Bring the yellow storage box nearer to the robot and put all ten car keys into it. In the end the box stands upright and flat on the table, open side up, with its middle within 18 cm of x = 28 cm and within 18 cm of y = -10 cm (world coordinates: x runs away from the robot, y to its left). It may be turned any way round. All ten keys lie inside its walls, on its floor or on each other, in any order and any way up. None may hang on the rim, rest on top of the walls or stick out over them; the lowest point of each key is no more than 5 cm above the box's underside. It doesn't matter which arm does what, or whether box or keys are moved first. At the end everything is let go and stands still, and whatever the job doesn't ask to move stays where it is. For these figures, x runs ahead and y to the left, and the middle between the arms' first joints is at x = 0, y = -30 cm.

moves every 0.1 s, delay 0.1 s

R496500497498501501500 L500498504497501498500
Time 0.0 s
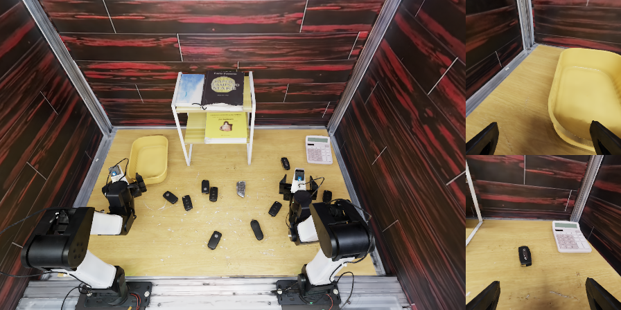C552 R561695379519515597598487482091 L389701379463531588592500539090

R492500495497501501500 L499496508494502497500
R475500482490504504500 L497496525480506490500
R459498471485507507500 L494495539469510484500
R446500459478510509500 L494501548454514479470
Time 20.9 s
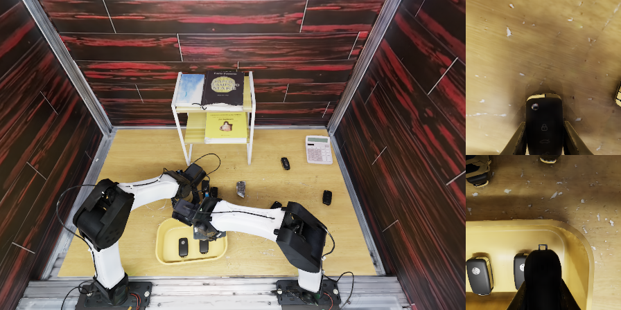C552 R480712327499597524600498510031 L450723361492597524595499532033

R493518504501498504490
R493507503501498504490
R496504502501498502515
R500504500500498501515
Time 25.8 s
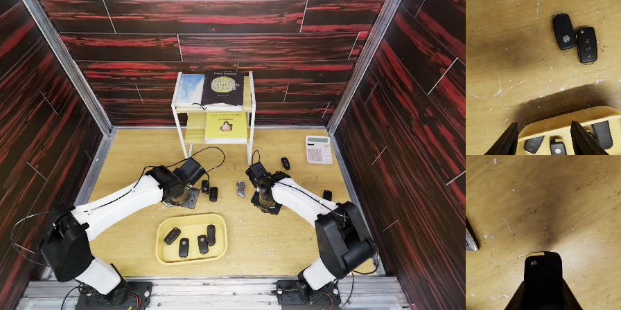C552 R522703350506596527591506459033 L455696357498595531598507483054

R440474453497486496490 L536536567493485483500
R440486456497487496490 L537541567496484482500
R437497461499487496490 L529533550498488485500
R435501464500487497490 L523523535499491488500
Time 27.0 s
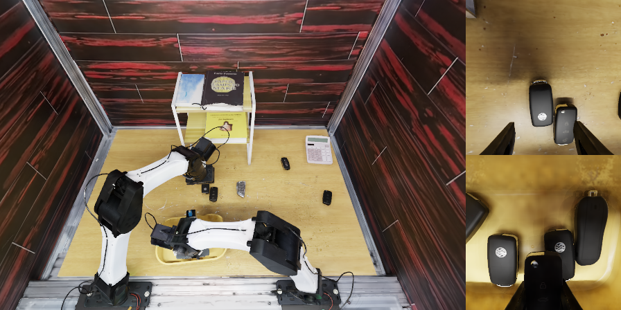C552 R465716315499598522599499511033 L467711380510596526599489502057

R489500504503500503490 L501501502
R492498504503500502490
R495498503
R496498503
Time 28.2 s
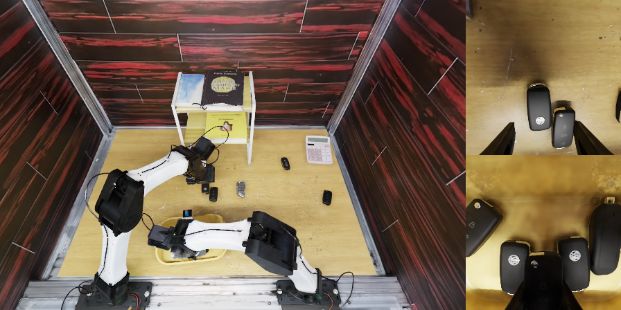C552 R462716316496597525599501512033 L468711381512596526599487502057

hold
R501500500499501500514 L500505503499497501500
R501500500499501500514 L500509507499495501500
R500495500500501500511 L500522508499495501500
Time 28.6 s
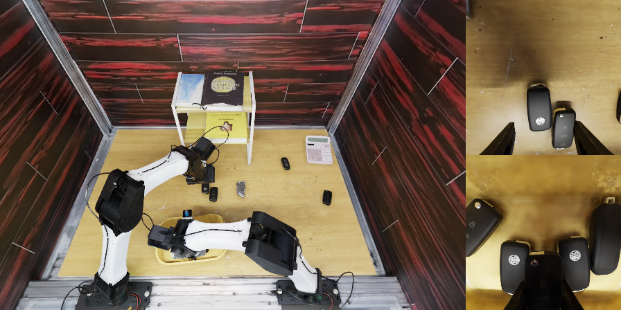C552 R462716316496597525599501511046 L468713381511596525599487503057

R501489500 L499531506500495501500
R510471503 L499528504501497500500
R521455506500502500500 L498523501
R546451516500505500500 L498513501
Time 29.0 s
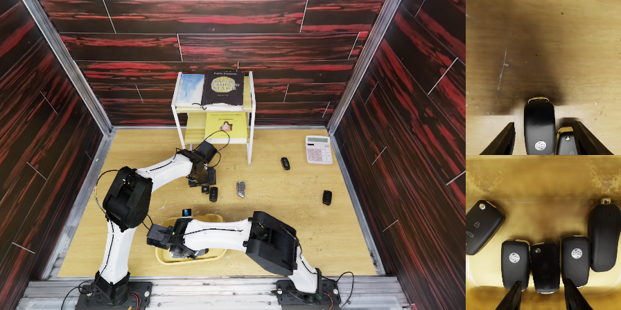C552 R462714316497597525599500511046 L468720383511596525599488506057

R565449525500507502500 L499505502
R584466532500508501500 L498503501
R592485531499507499500 L497503499
R589498527499506498500 L497503498
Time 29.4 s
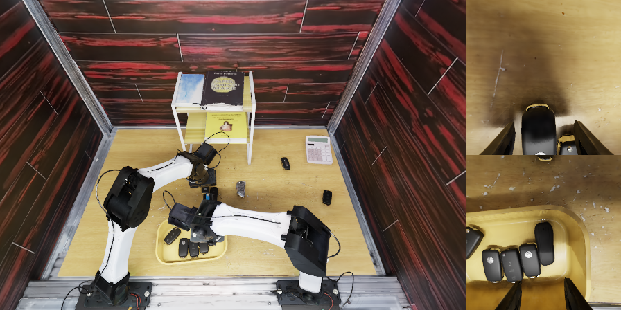C552 R486700326498596526600502499046 L469722384512596526599486506057

R584501527499504499500 L496504497
R578498528500504501500 L497503497
R576497529500503502500 L497502498
R576497528500502503509
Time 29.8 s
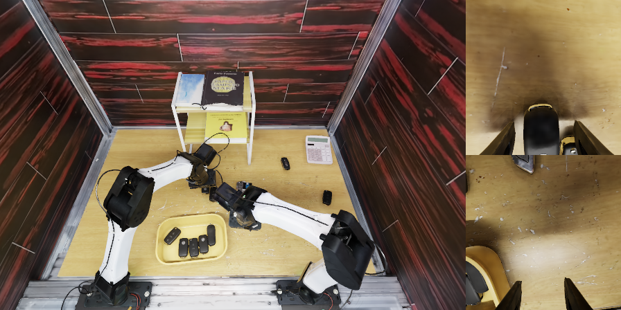C552 R515701337505597525599499485046 L468723383511596526599487507057

R576499527500500502509
R575500527500499502511
R573500527500498502507
R572500528501498502510
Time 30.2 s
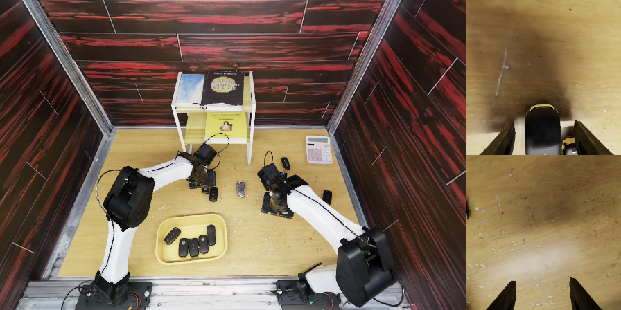C552 R543700347508597523596498473061 L468723383510596526599488507057

R572500529501497503507
R571502532502497503509
R571503537503497503505
R570512540505497502500
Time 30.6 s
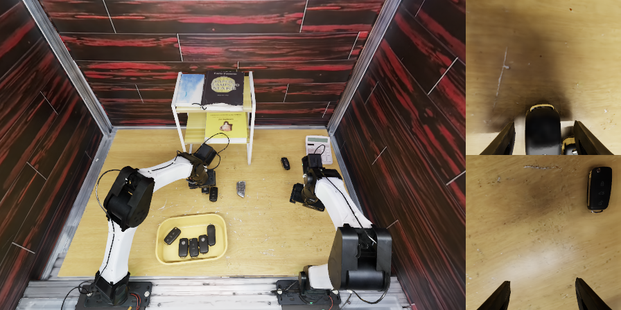C552 R570702355510598519593498463072 L468723383510596526599488507057

R571521541505497502500
R560532536505497501500
R549537533506497501500
R527535525507496501500
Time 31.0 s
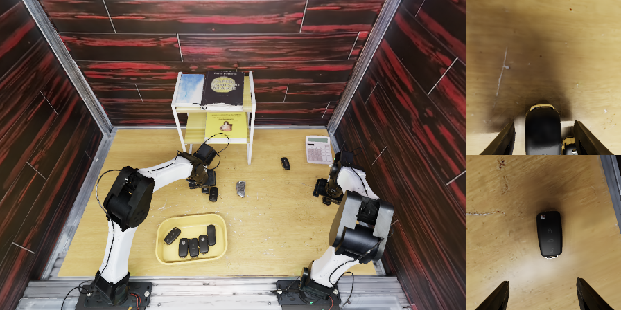C552 R593714362510598516591497458072 L468723383510596526599488507057

R513531522508495501500
R504520518509495500500
R500515511507496501500
R498509507505497502500
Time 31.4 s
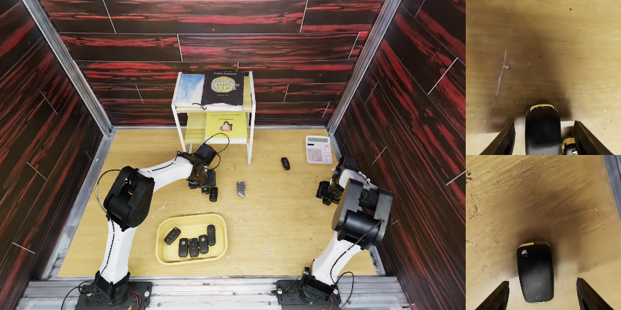C552 R596721366511598519592498460072 L468723383510596526599488507057

R498505506504497502500
R497504503503498502500
R497504502503498502500
R496504501502498503500
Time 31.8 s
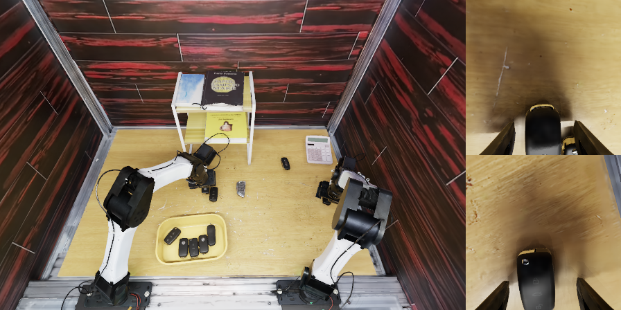C552 R596722368511597522592498461072 L468723383510596526599488507057

R496504500502498503500
R497503500502498503500
R498502500
hold
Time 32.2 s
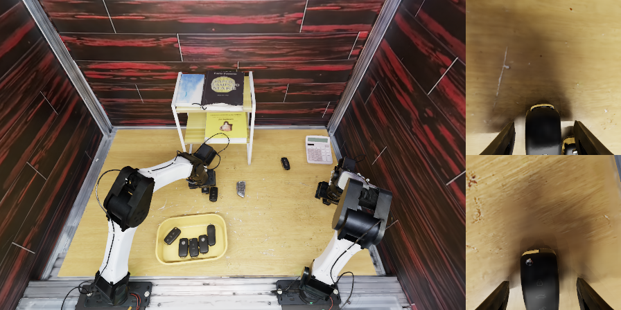C552 R595723368509597523593501462072 L468723383510596526599488507057

hold
hold
hold
hold
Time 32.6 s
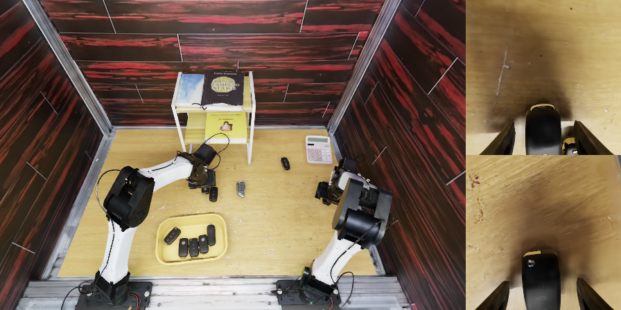C552 R595723368508597524593502463072 L468723383510596526599488507057

hold
R501499499499500499460 L500500500500500500463
R501500500500500499460 L500500500500500500463
R501500500500500499467 L500496500500500500479
R501500500499500499487 L501492500500500500487
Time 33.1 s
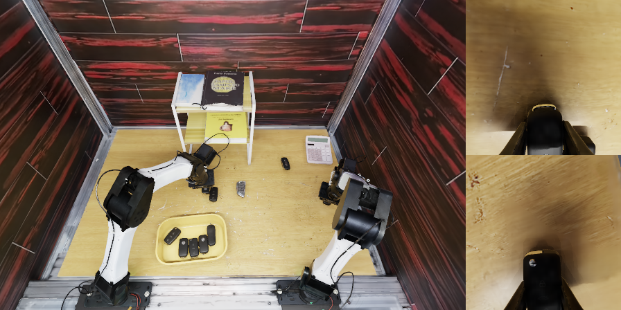C552 R595723368508597524593502463034 L467723383510596526599488507034

R501496499499500499487 L501474500500500500487
R500492499500500500488 L501455501501500500487
R491472497500496499490 L502438503
R483453495499493499490 L504426505504500498490
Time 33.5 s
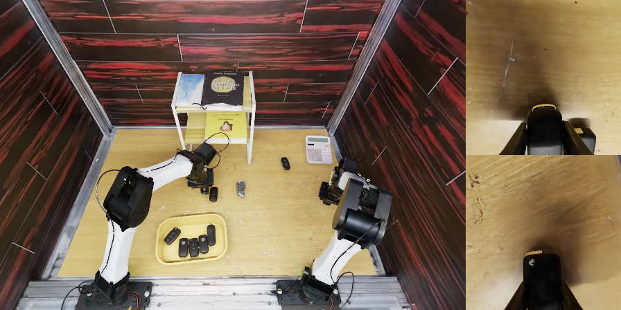C552 R595723368508597524593502463033 L467719382508597523599490507034

R460433490500482498490 L503438503503500498490
R441420489502473496490 L500457499
R423433481501465496490 L498479495
R417452473498462496490 L498491495
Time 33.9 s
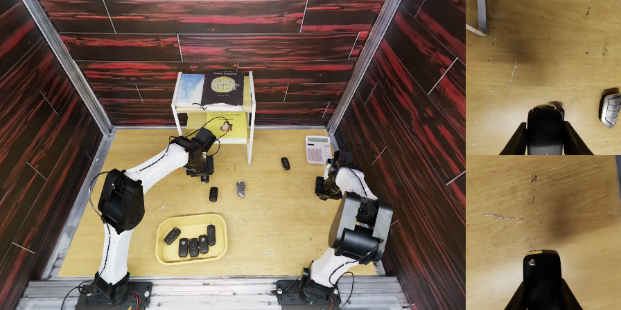C552 R579702366505596528599499486033 L468703383510596526599488507034

R417477469496462495490 L500491498
R419493467495462495490 L503490502
R420500467496463494490 L503489503503500498490
R422499471499463494490 L504489504503500498490
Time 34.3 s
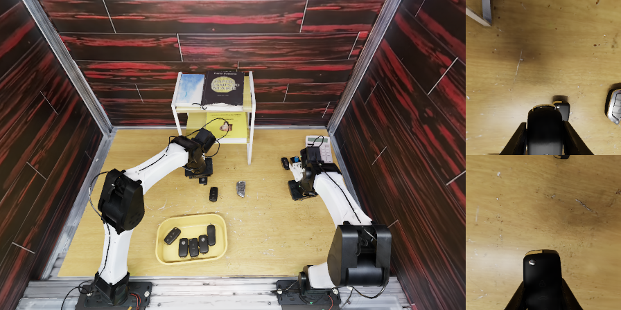C552 R550698357497597526595495530033 L467703382508597523599490508034

R423496474502464495490 L504490504503500498490
R424495476503464496490 L504490504503500498490
R425495477504464496490 L503491503503500498490
R423495479505464497490 L502493502
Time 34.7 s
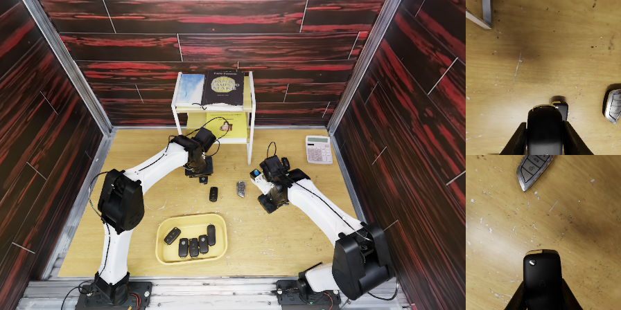C552 R524698347490597523574491567033 L467702382509596525599489507034

R420494483506464497490 L502496501
R417492487507464499490 L502500501
R415493488508464500490 L502502501
R414496488508463501490 L501503500
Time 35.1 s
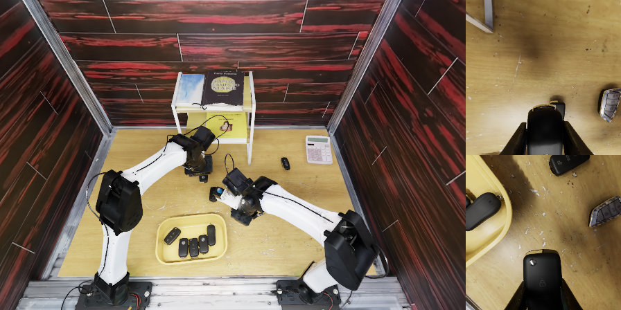C552 R498699339485597520540488591033 L467700383510596526599487507034

R414507487508463501490 L501503500
R414515486507463502490 L500503500
R428523489506469503490 L499503499
R441526492506474504490 L499503499
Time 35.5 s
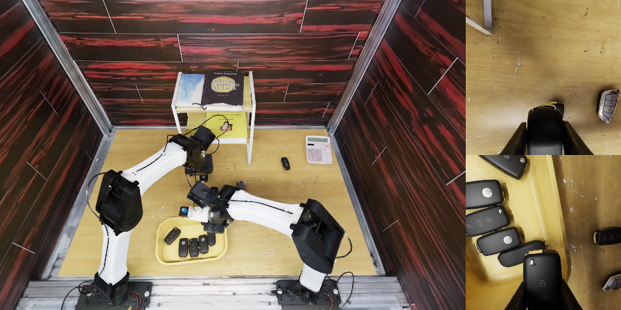C552 R473706333480596517503483599033 L468700383511596527599487507034

R461523497505484505490 L499503499
R473520501504490505490 L499503499
R482513501502495505490 L499503499
R488511500501497504490 L500503499
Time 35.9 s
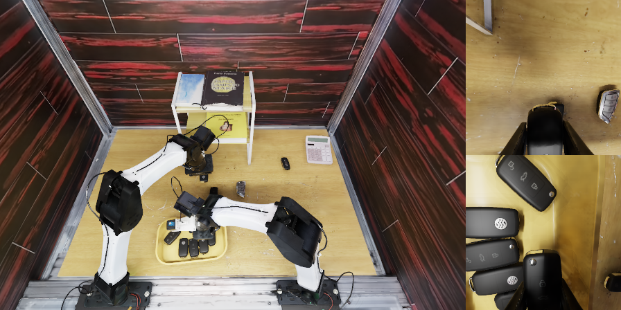C552 R466713333476595518491480597033 L468700383511596527599487507034

R491507498500498503490 L500503499
R492504498 L500503499
R493502497 L499503499
R495502497 L499503499
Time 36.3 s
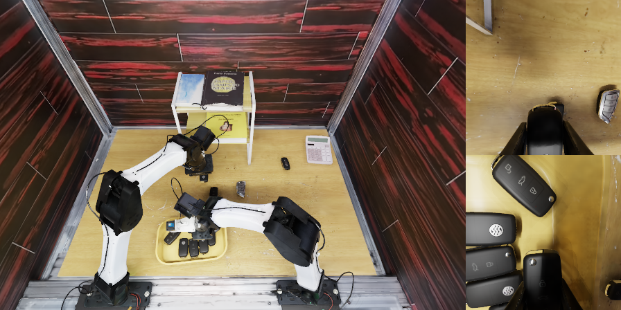C552 R465714333474595518491479597033 L468700383511596527599487507034

R495503496 L499503499
R496503496 L500503499
R496503496 L500502499
R497502497 L500502499
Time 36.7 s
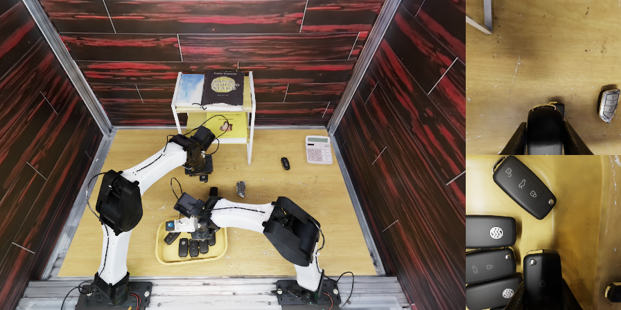C552 R464715333473595518490479597033 L467700383510596527599487507034

R498501498
hold
hold
hold
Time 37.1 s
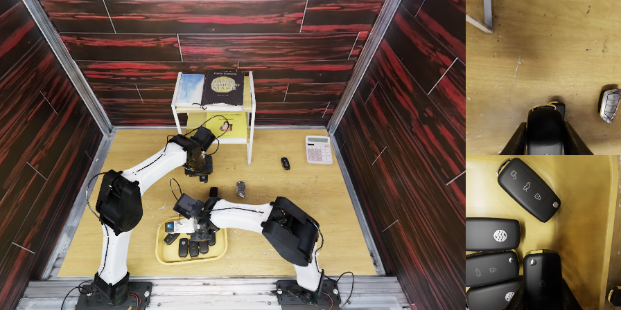C552 R464715332473595517490480597033 L467700383510596526599487508034

R500499500500500500514
R500499500500500500514
R500493500500500500511
R501488500
